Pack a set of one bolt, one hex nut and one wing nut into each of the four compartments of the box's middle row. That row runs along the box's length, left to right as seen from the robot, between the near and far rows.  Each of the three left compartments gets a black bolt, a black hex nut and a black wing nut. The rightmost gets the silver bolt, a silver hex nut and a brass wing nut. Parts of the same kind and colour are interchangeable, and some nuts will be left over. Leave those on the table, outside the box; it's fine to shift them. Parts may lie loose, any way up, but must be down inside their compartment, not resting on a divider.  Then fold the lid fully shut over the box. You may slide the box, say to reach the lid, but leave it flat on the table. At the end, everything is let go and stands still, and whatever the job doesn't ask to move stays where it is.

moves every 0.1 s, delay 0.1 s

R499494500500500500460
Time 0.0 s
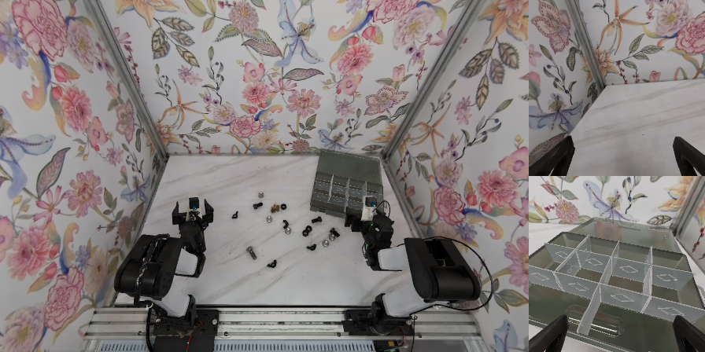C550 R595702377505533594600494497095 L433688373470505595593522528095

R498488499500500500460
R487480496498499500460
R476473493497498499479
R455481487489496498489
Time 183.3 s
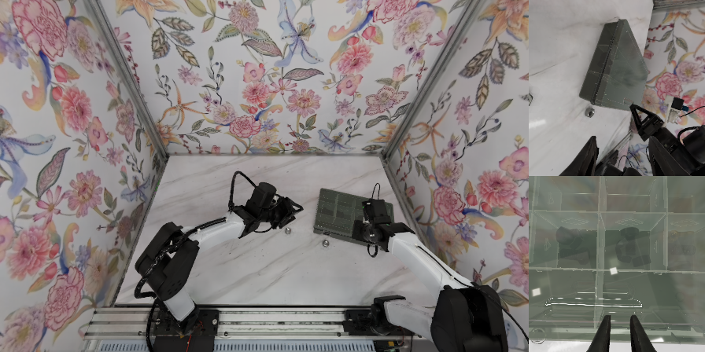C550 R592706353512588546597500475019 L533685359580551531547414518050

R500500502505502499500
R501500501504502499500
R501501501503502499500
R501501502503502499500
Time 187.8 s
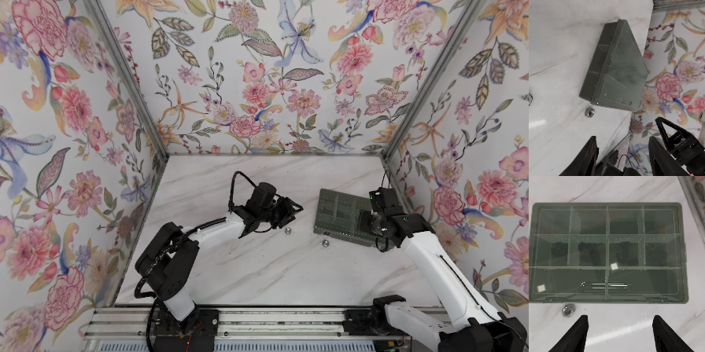C550 R591684350514586550596500473059 L533685359580551531547414518050

hold
hold
hold
hold
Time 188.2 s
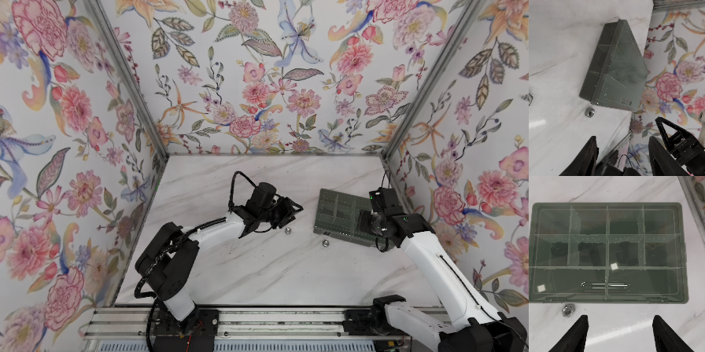C550 R591684350514586550596500473059 L533685359580551531547414518050

hold
hold
hold
hold
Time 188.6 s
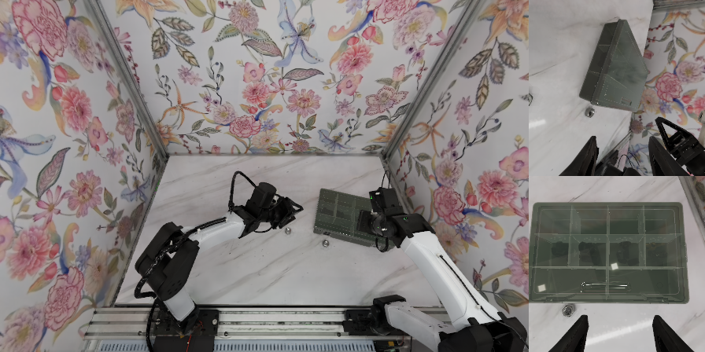C550 R591684350514586550596500473059 L533685359580551531547414518050

done
